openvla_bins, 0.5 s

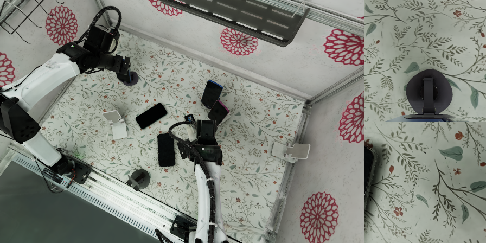R 49 83 750, -13 -4 99, 94 -33 11, 92. L -274 -253 799, 12 -25 96, 95 31 -3, 92. Camera 853, 0 -30 -95

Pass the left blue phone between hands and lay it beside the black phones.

128 128 128 128 128 128 254 129 126 136 128 128 128 254
